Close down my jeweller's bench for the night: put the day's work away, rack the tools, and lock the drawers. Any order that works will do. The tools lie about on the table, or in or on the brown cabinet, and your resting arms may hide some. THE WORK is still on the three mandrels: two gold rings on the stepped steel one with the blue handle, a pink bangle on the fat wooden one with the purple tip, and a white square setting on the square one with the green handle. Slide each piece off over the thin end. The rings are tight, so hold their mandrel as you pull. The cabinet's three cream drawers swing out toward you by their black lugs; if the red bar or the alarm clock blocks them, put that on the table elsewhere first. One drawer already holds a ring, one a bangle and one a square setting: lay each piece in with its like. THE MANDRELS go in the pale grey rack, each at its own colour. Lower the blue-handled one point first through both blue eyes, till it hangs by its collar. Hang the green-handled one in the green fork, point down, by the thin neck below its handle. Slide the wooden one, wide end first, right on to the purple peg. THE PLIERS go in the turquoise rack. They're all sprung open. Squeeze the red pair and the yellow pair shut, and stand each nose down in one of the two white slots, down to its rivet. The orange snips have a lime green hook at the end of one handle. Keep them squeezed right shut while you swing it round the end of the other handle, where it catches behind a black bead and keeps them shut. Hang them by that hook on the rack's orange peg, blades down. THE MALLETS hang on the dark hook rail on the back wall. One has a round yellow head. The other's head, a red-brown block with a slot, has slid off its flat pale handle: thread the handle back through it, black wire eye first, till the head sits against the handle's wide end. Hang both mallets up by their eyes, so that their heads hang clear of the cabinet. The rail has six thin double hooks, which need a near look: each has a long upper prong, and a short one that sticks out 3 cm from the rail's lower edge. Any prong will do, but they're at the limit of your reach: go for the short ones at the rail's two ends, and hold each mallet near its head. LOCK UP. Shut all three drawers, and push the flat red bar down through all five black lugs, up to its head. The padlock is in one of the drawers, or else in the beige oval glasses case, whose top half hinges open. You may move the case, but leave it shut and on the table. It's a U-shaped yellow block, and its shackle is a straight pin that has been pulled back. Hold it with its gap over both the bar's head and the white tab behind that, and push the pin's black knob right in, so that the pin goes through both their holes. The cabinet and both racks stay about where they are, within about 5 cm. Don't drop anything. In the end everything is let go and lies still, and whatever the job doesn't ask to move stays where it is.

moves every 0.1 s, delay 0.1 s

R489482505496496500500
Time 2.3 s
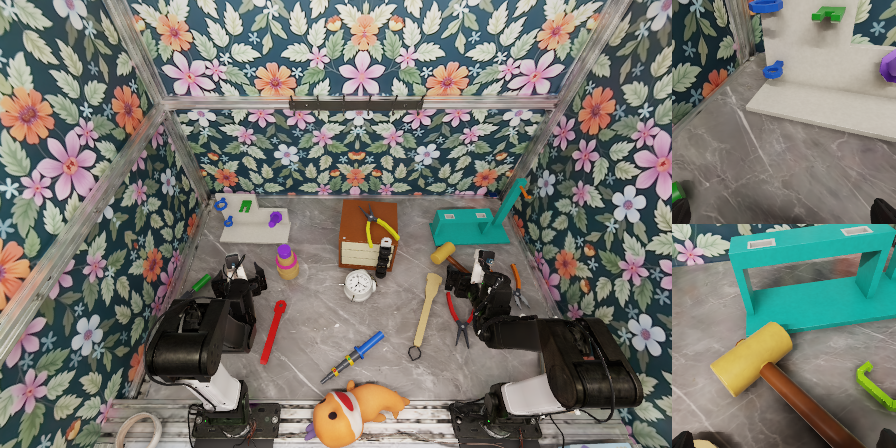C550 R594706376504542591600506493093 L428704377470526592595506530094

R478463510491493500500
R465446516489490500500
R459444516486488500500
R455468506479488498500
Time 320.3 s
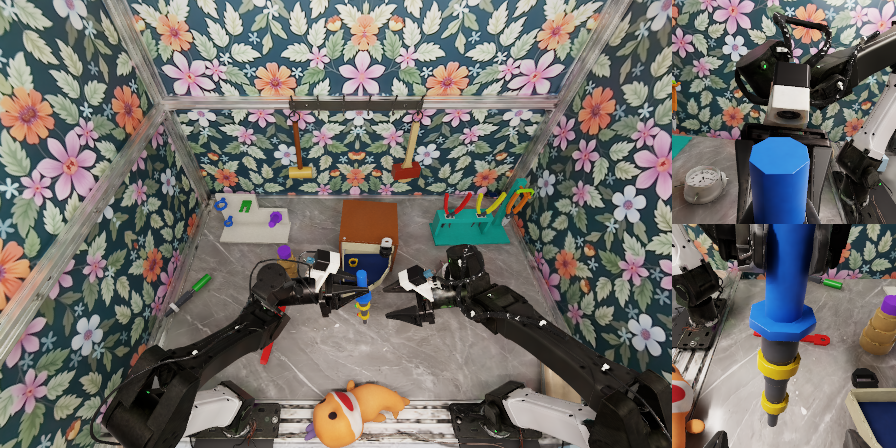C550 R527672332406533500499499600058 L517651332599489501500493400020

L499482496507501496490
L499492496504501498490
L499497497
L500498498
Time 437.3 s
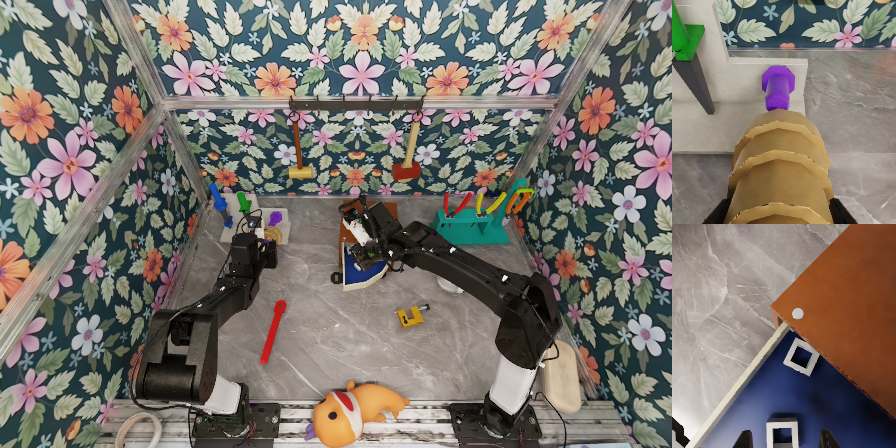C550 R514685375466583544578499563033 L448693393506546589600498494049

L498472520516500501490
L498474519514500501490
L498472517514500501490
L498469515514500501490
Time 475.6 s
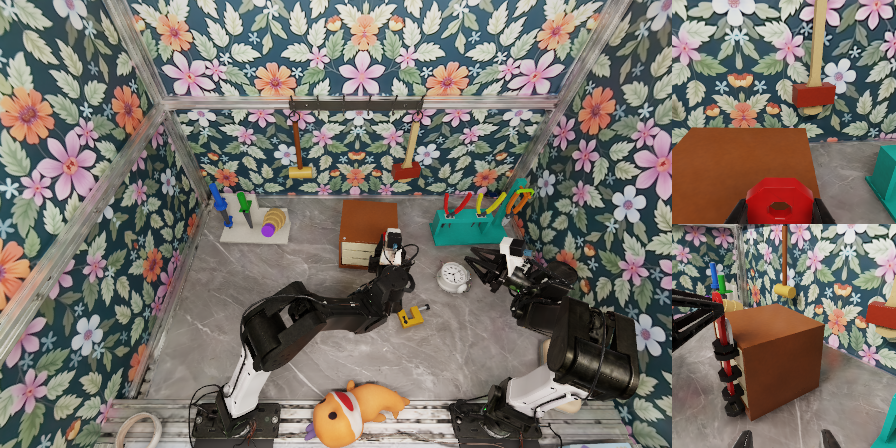C550 R586676369422503562562498578032 L536673382510500599599500490032

hold
L500504500
L500508500
L500511500
L500513500
L500511500
L499509500
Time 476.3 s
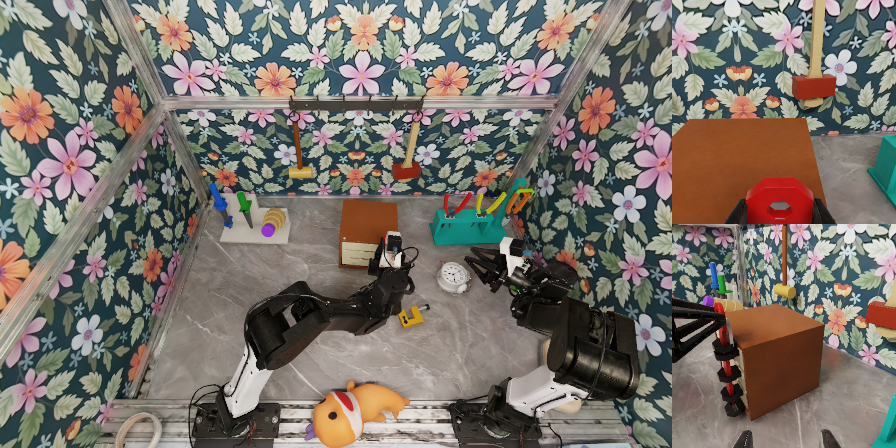C550 R586676369422503562562498578032 L536678382511501599599502489032

L499503500502500498490
L499502500502500497490
L499504500502500498490
L500504500
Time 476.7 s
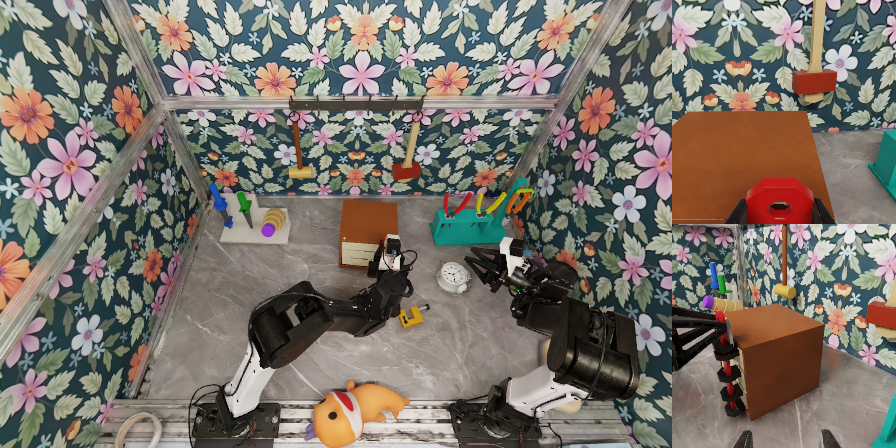C550 R586676369422503562562498578032 L536680382511501599599501489032

L500505500
L500505500
L500504500
L500502500
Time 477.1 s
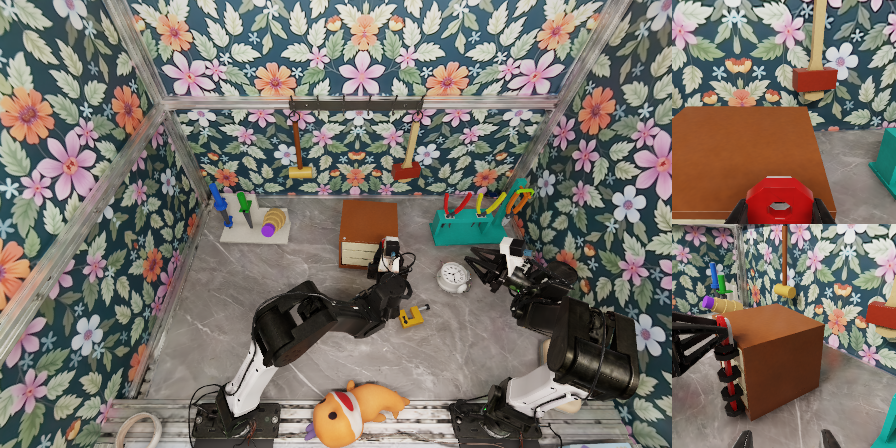C550 R586676369422503562562498578032 L536682382511500599599501489032

hold
hold
hold
R497487493 L500499499501500499524
R494474486 L500499500501500499524
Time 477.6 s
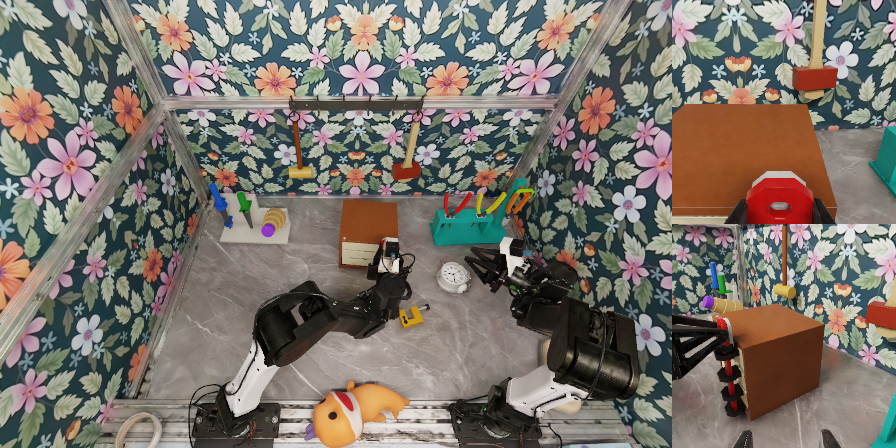C550 R586676369422503562562498578032 L536682382511500599599500489033

R492467482 L500499500501500499521
R491464480 L499500486
R491469481495500503500 L499500473
R492473483493500504500 L498499466
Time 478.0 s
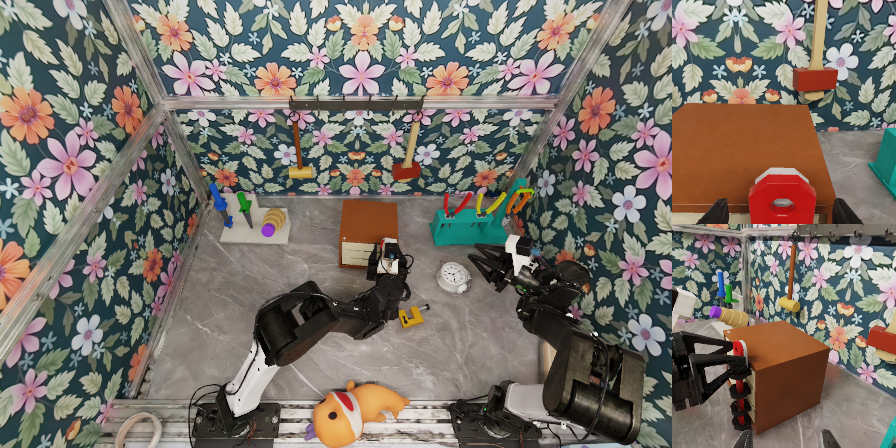C550 R583663362422502562562492578032 L535685380511500599599501489054

R492469483494500504500 L507494465498501498500
R492465484495500503500 L512488469496501495500
R493464485495500503500 L512485476495500494500
R492462484496500502500 L517491480491501494508
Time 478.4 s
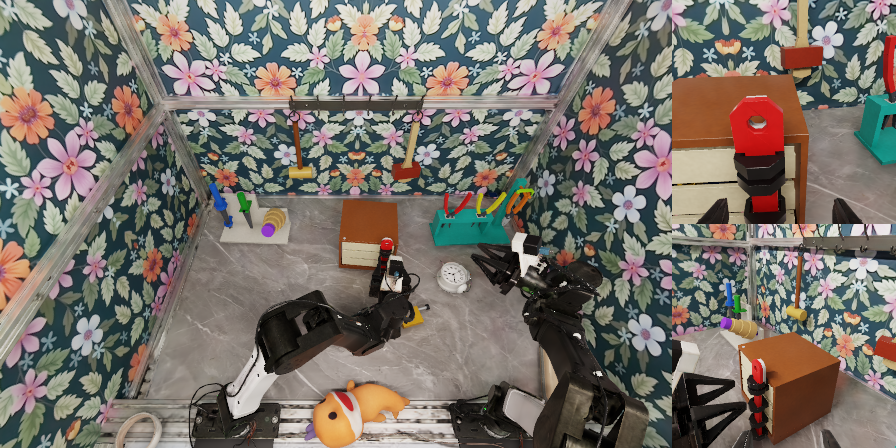C550 R580653356422502562562493578032 L539688370515505599599502485054

R492463483495500503500 L524498484487502494508
R492466484495500503500 L527499486486502494505
R495478489495500503500 L530503483482501494506
R498490495495500503500 L531509479478501495506
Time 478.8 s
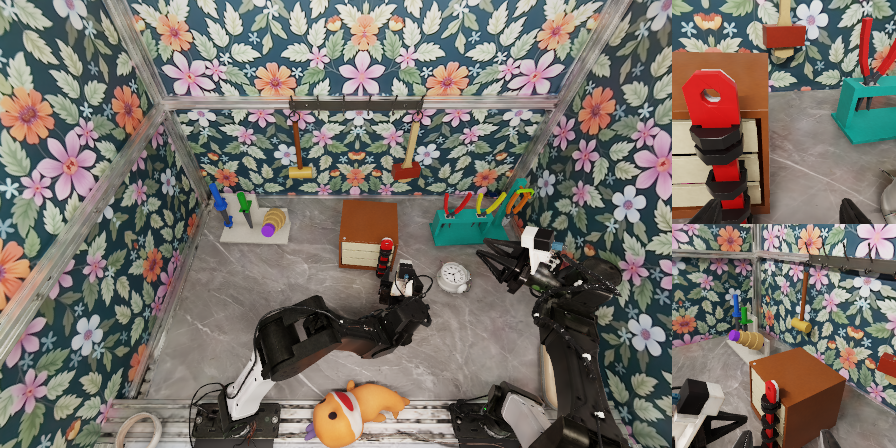C550 R577642351422502562562493578032 L547691366518516597598496482064

R500498500495500503500 L523509481482501497500
R500497501496500502500 L519518477480499499506
R500496501 L516529474477497502506
R500495500 L517532470474494503508
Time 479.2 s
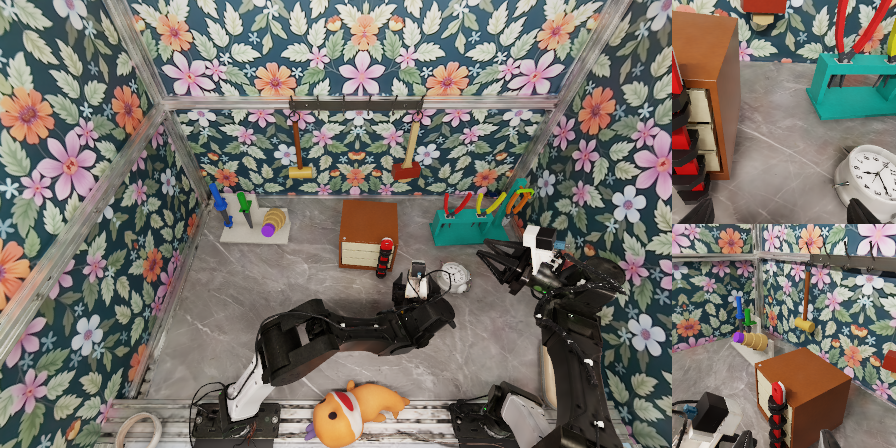C550 R577642350422503562562498578032 L557693360521532592598487483072

R500494500 L514534465473492504506
R500496500 L502537461473488506500
R500498500 L493539459474485509500
L483537459478482511500
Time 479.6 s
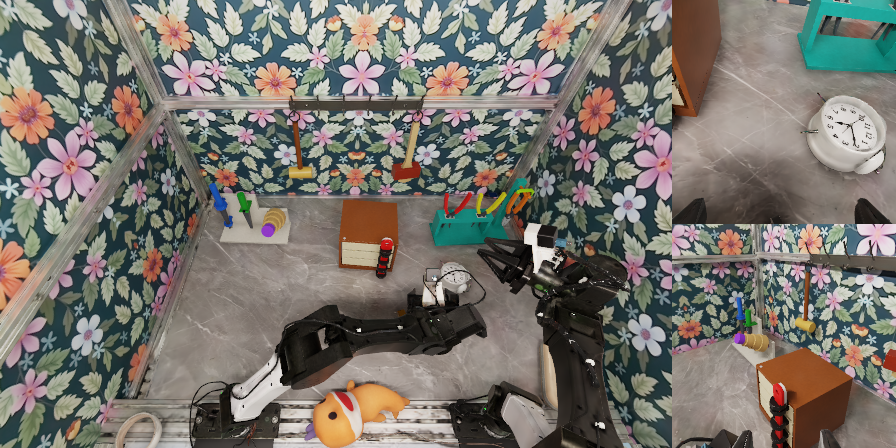C550 R577641350422503562562498578032 L565701351516554583598482493077

L477531462482482512500
L473524466486483512500
L472516472490485511500
L474509478493487510500
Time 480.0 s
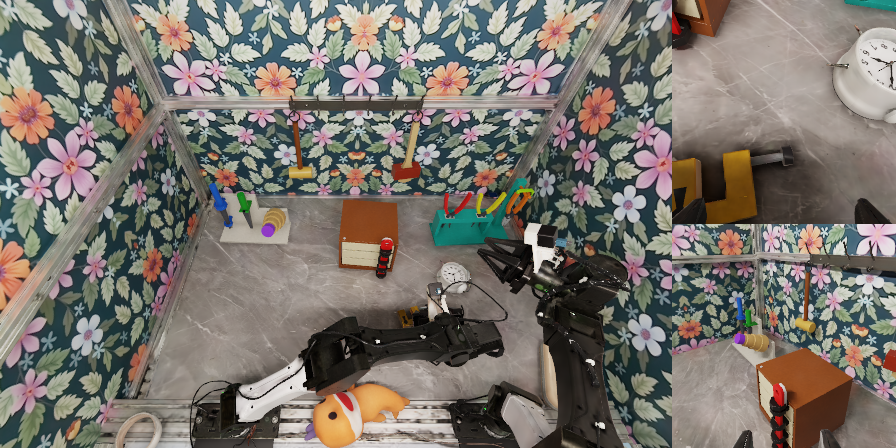C550 R577641350422503562562498578032 L565710342502567574599487510077

L476505481495489510500
L479502484497491509500
L481501485498493509500
L482500485498494509500
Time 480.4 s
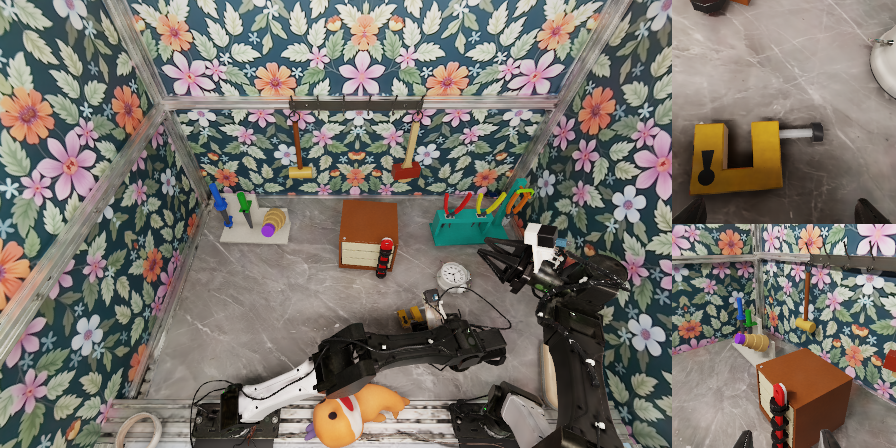C550 R577641350422503562562498578032 L561713339492571570598491519077

L484499486498494508500
L484499486498495508500
L484498489499496508500
L485497491500497508500
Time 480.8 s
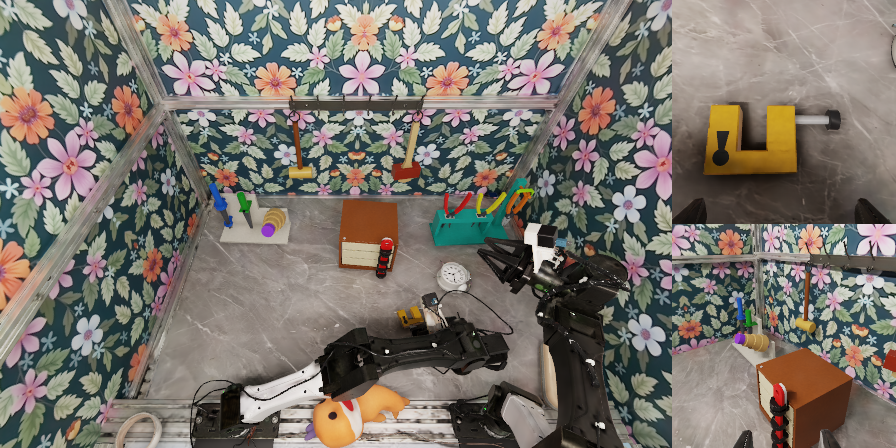C550 R577641350422503562562498578032 L560714336488573567597494524077

L488495493501499507500
L489494494501499506500
L489494494501500506500
L489494495501500506500
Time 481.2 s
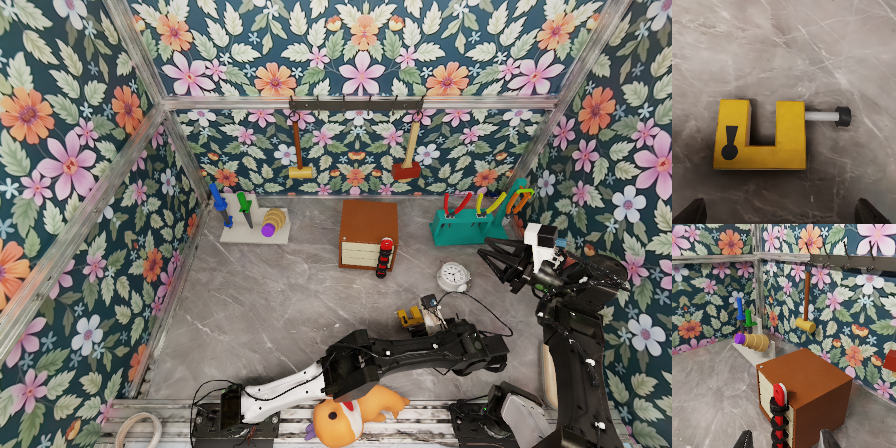C550 R577641350422503562562498578032 L559715336486573567597495526077

L491494496501500505500
L492494498501500504500
L494495500502500503500
L497495502
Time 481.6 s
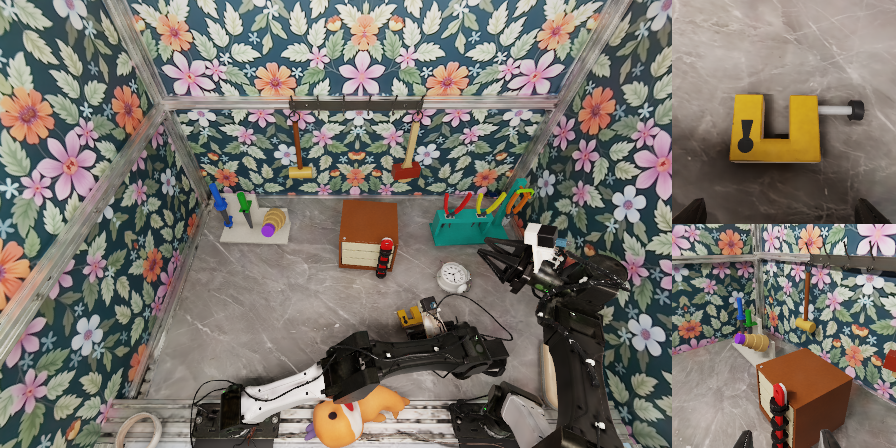C550 R577641350422503562562498578032 L558715334483573567597499525077

L499495502
L500495502
L501496502
L501497501
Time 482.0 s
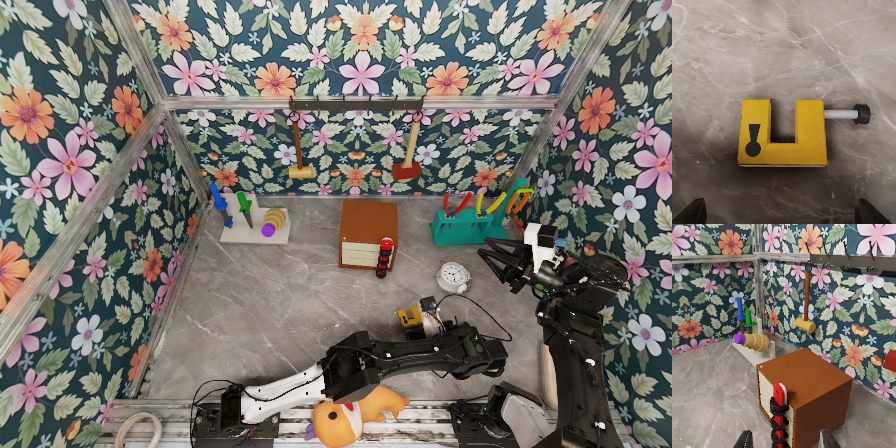C550 R577641350422503562562498578032 L557714334482571568597500525077

L502498501
L502498500
L501498500
L502498500
L502498500
L501499500
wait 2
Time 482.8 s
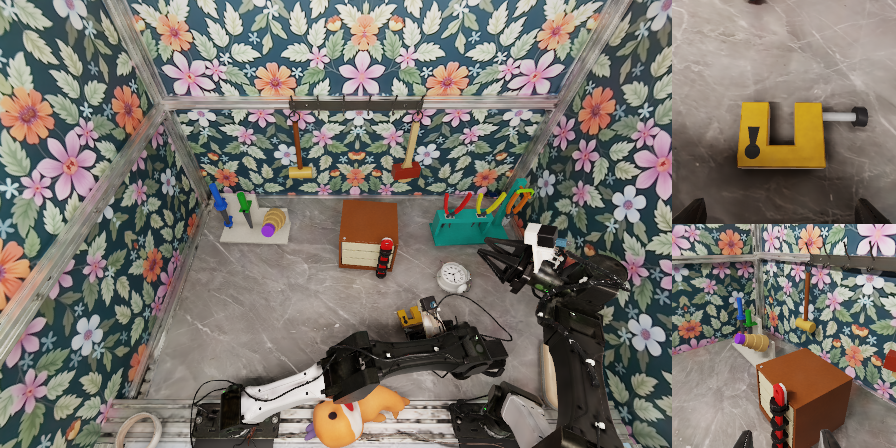C550 R577641350422503562562498578032 L557714335482571568597500525077

hold
hold
L497507508
L495513515
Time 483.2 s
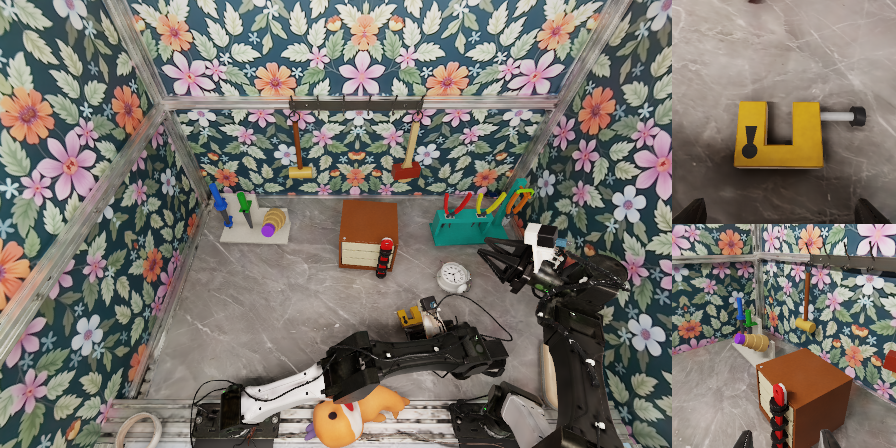C550 R577641350422503562562498578032 L557715335483571568597499525077

L495516521
L498512523
L500504520500500497500
L501501517501500497500
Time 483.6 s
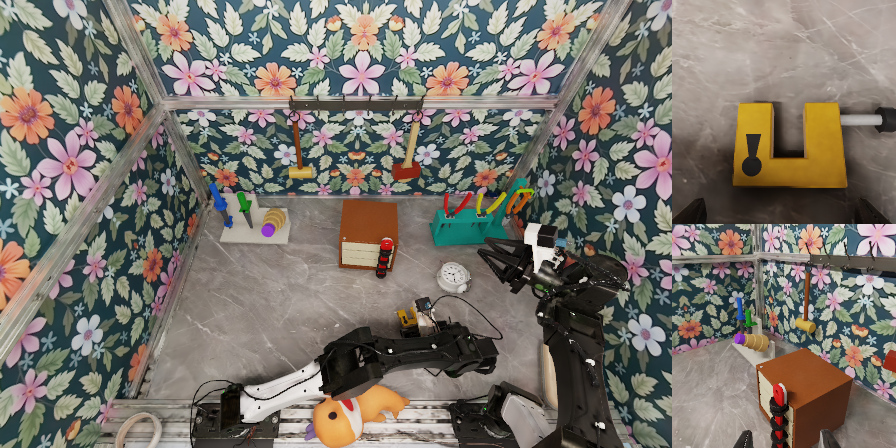C550 R577641350422503562562498578032 L555721339481571568597502525077

L502500513
L501501512
L499502513
L498502514
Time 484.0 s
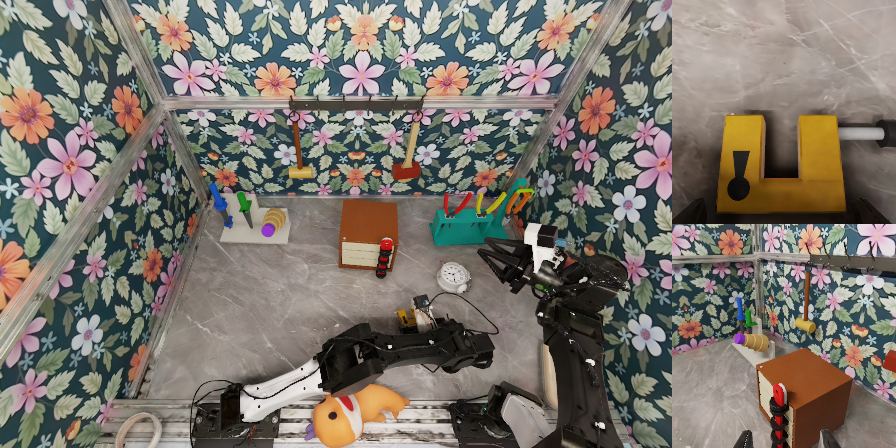C550 R577641350422503562562498578032 L555723340483571568597500525077

L497501514
L498500514
L498500511
L498500509
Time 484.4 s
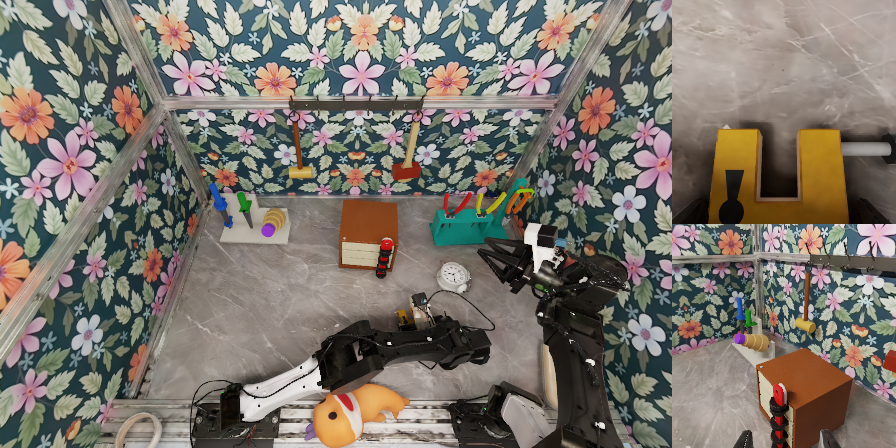C550 R577641350422503562562498578032 L555724343483571568597499525077

L498500507
L498500506
L498500506
L498500506
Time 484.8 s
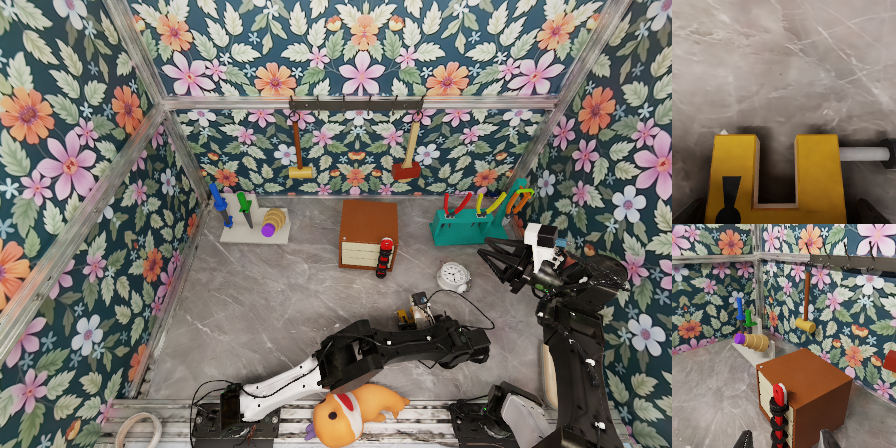C550 R577641350422503562562498578032 L555724343483571569597499524077

L497500505
L498500503
hold
hold
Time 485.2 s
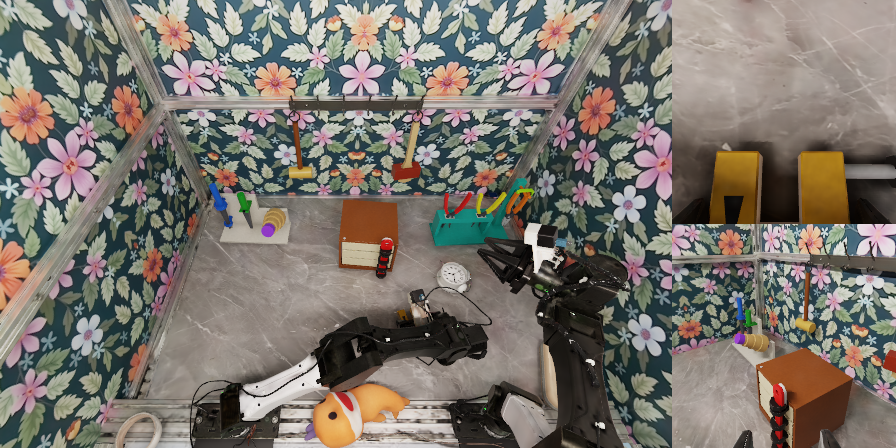C550 R577641350422503562562498578032 L554724345483570569597499525077

L501500498
L501500498
L501500498
L501500498
L501500498
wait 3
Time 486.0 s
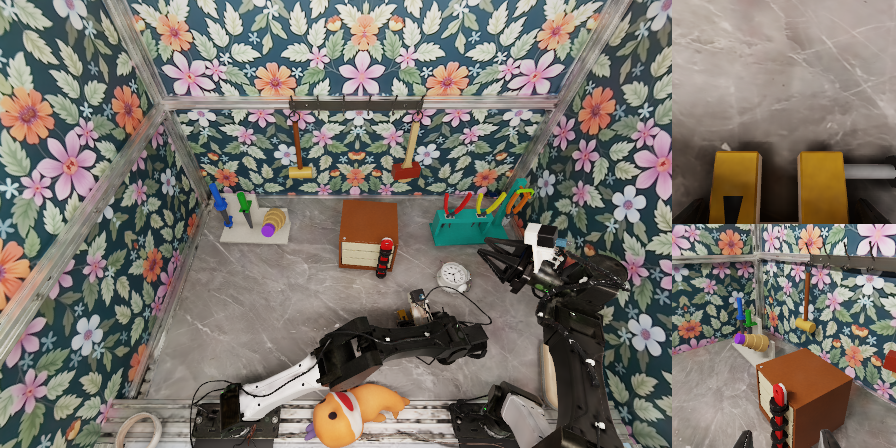C550 R577641350422503562562498578032 L554724345483571568597499525077

L500500500499500500460
L500500500500500500460
L500500500500500500460
L501500500500501500460
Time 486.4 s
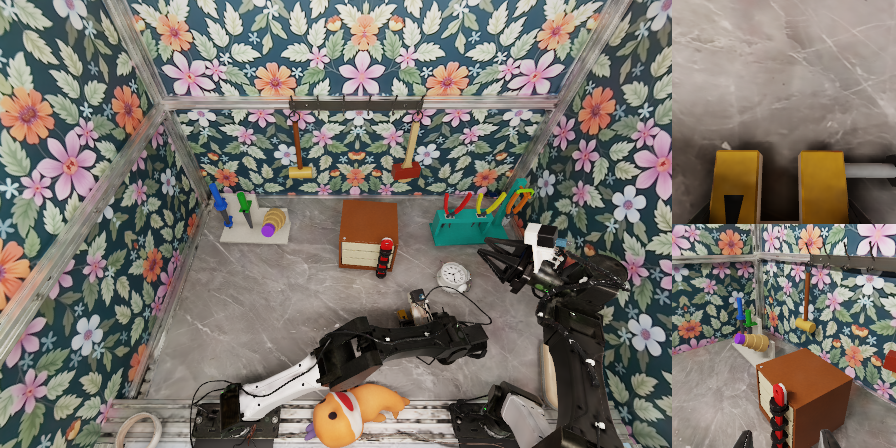C550 R577641350422503562562498578032 L554724345483571568597499525062

L500500500500500500460
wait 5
L500485500
L500470499
L500462499
L497452501501503499490
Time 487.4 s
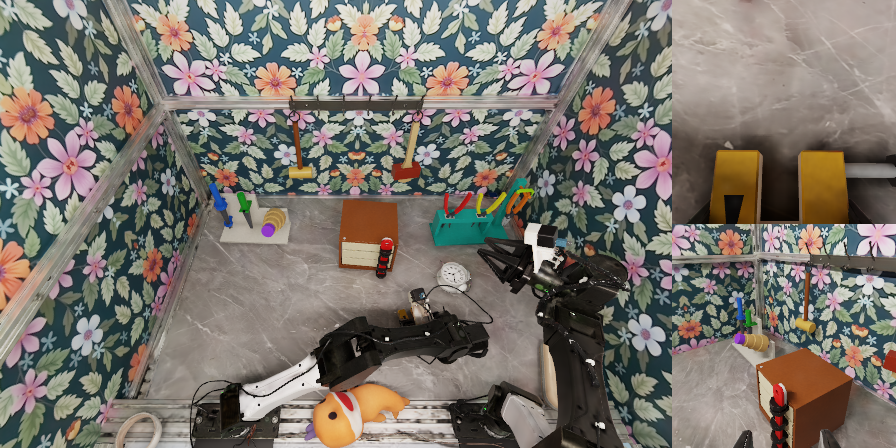C550 R577641350422503562562498578032 L555720345483572567597499525062

L491449502501504500490
L488451502500506500490
L487453502500508500490
L484459503499510501490
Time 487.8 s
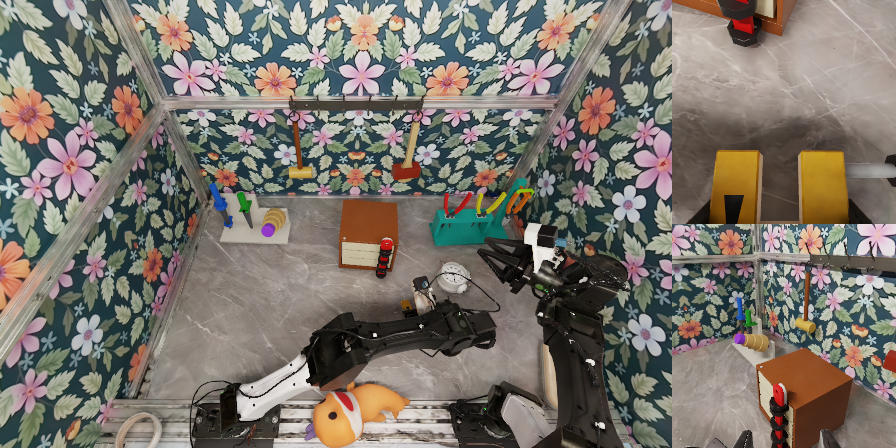C550 R577641350422503562562498578032 L553704344489573568598496520062

L485461505499511500490
L487459508500512499490
L489458509501513498490
L490458509501513498490
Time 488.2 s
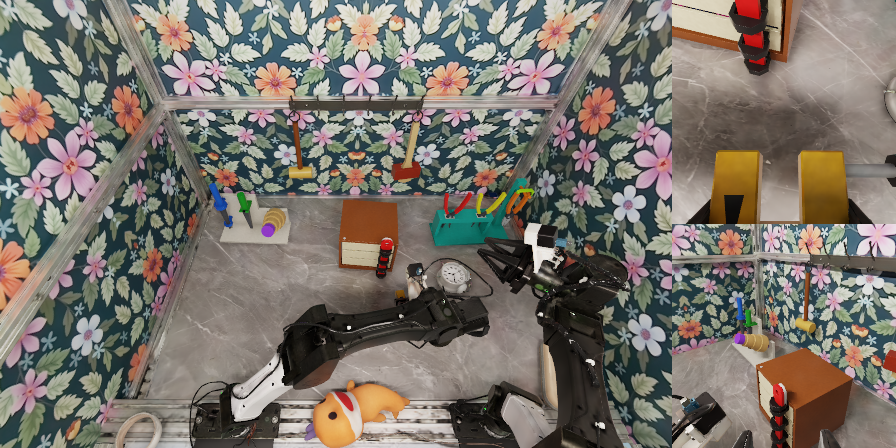C550 R577641350422503562562498578032 L547690345497574567599496509062

R490509501499504499493 L490459509501514499490
R479518502498509498493 L490460510501515500490
R471527503496513498500 L489461511502515500490
R471535504494517498492 L488461512502516501490
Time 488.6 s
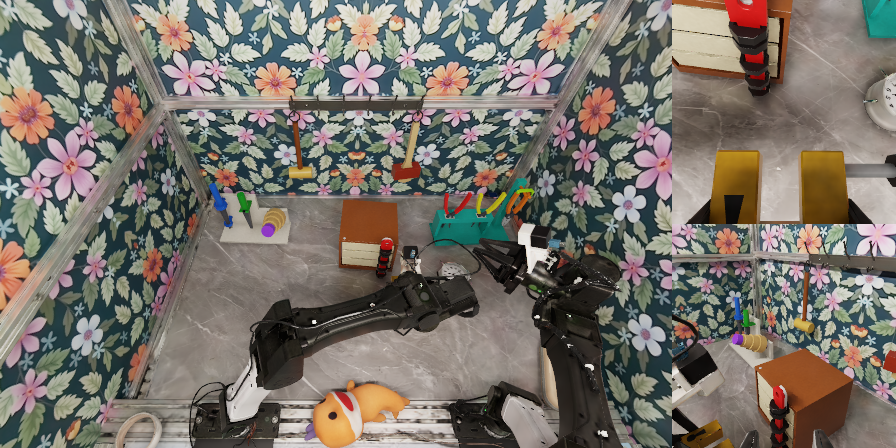C550 R570642349423503564563496577026 L542676346507574567600494496062

R477540510491521499492 L488461512503517501490
R481542513491524498500 L488461512503518502490
R483544516490526497492 L488462513504519503490
R485543516491527496492 L489462514505519503490
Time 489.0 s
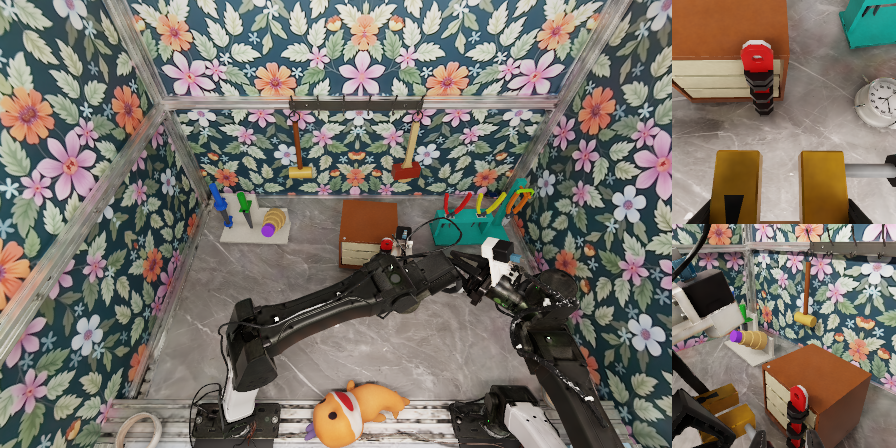C550 R557651348430506571571499570015 L535663349516573566598496480062

R488539516493528496500 L490464514506519503490
R489538516494529496500 L491465514506519502490
R489537516494529497500 L492464515507520502490
R490531516496528498500 L494465515507519502490
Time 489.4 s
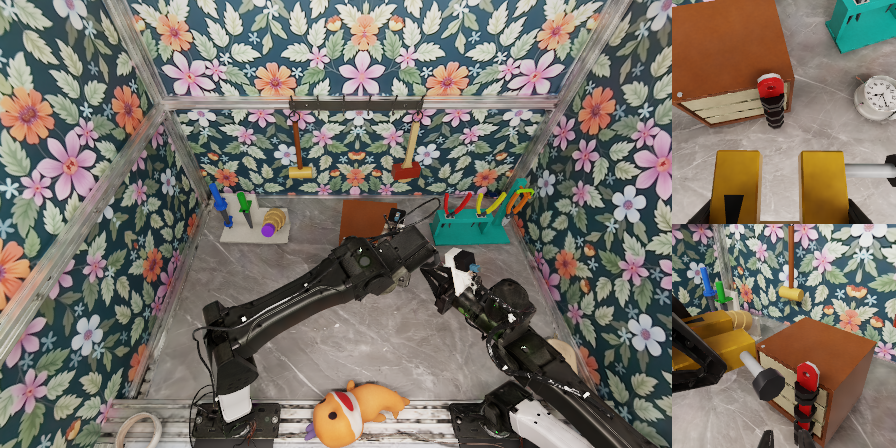C550 R547663349443517580581500558011 L528654353524573564593501464062

R490527515498528499489 L495466516508519502490
R489523513499528501489 L495466516508520502490
R487520510500526502500 L495468515508520502490
R486517508500526503500 L495470515508520501490
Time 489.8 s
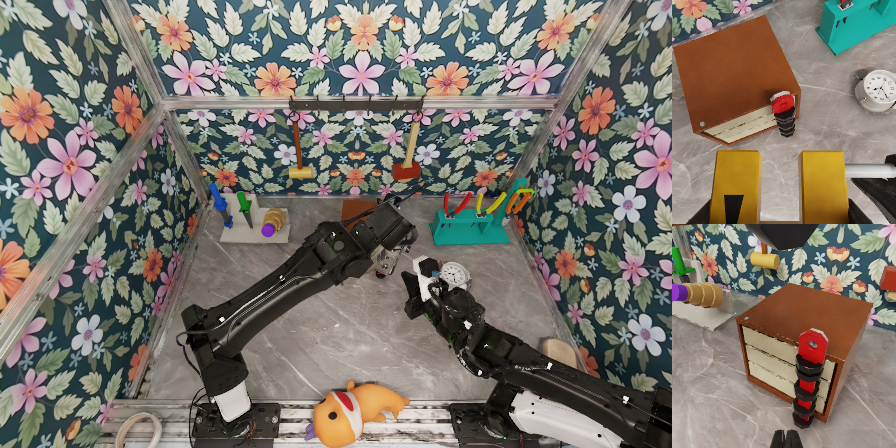C550 R538677352461529588591496542000 L523647357531572562586507449062

R484511508501526504500 L495472515508520502490
R481502508503524506500 L496475514508520502490
R489495507504519507500 L496477516509522503490
R500491505504513507500 L495480518509525504490
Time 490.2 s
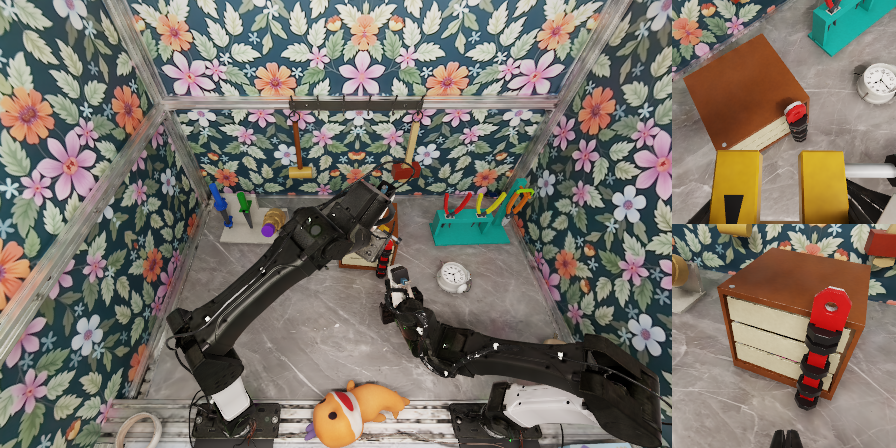C550 R530685354479532592597493525000 L518642361538571559576513436062

R506488503504509507500 L494485520509527505490
R504489502504506506500 L495489521509528505490
R501490501503504505500 L499499520508530505490
R500491500503503505500 L503507520506531505490
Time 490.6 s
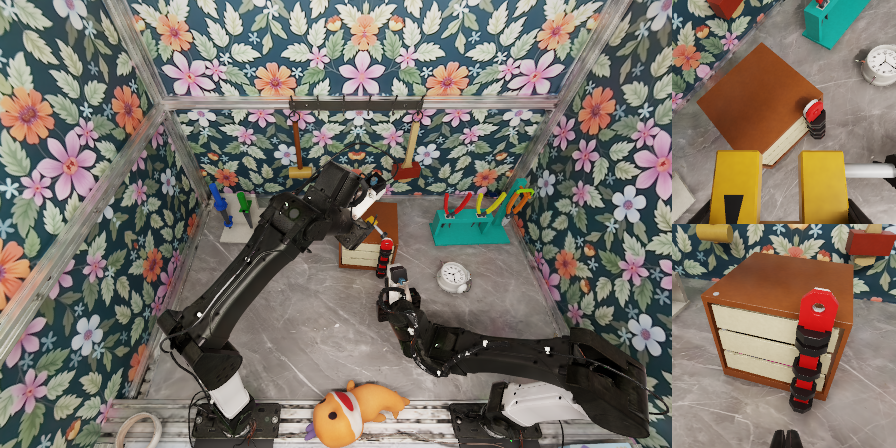C550 R532684354484530594598495518000 L511640367545572554559522422062

R499493499502501504500 L507517522504532505490
R498495499 L509527523503532505490
R499497499 L511537523500532503490
R499498499 L512541522499531501490
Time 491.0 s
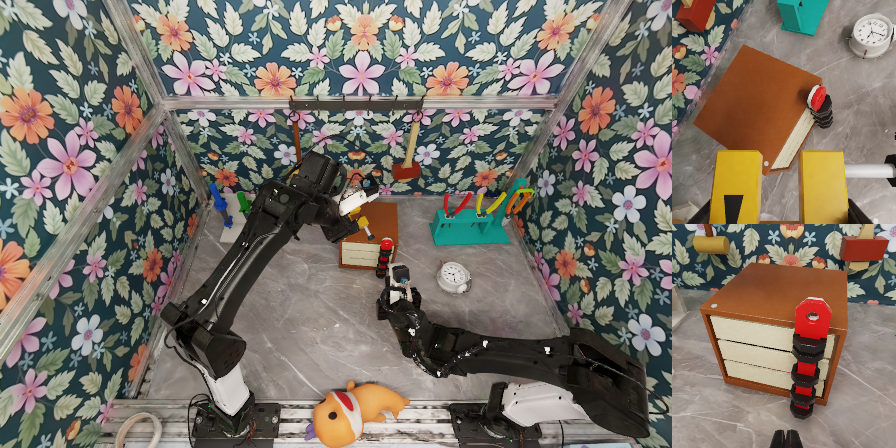C550 R532683355484527595599498517000 L508647373552575541535526410062

L513532516499525499490
L515536514497523498490
L516539512495522496490
L514539513494520496490
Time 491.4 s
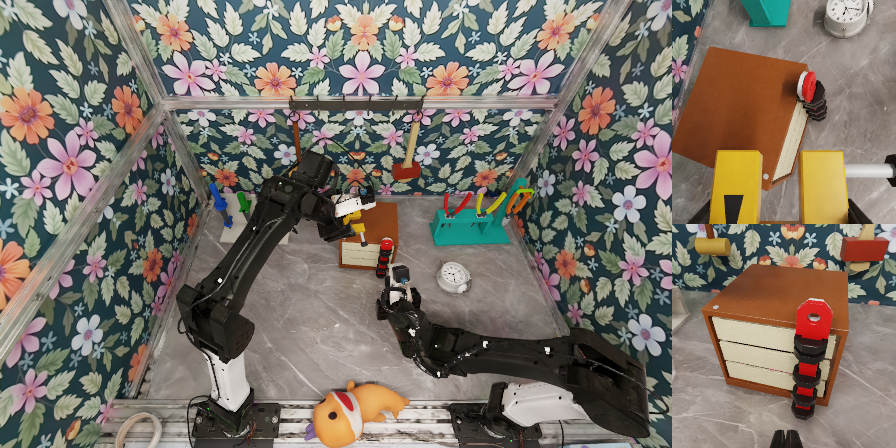C550 R531682354484527595599499517000 L509656376558577527515523404062

L515545514491518494490
L516546513490516493490
L518542512490515491490
L520538511490513491490
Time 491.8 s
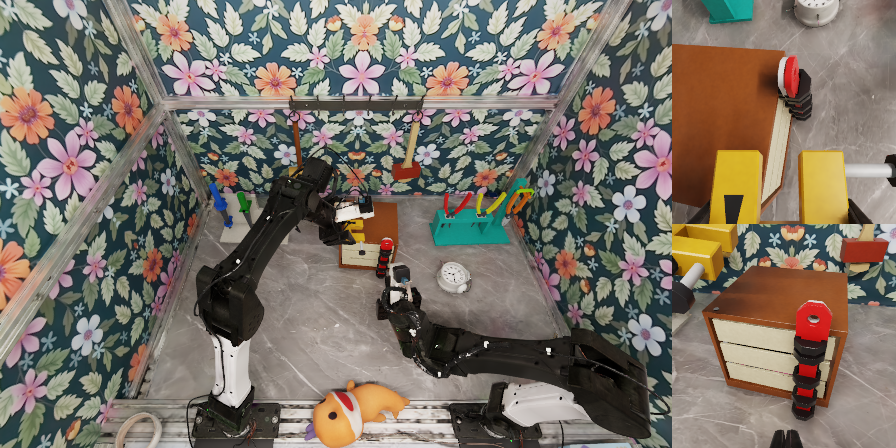C550 R531682354484527595599499517000 L511671379562578511501512401062

L520532510491511490490
L519525509492510490490
L517519507493508491490
L514514507495506492490
